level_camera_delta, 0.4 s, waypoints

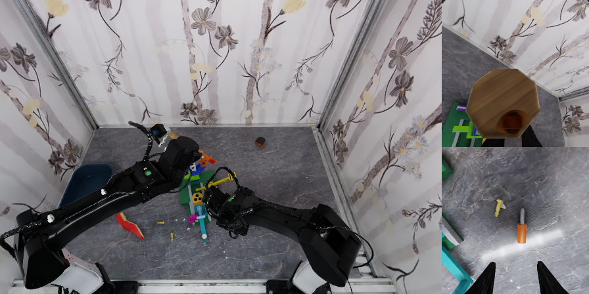R 44 829 332, 7 97 23, 94 2 -34, 43. L -112 589 493, 7 41 91, 80 -57 20, 14. Camera 903, 0 77 64, 100 0 0

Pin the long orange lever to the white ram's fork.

R510500502501502495501 L500500500500500499486
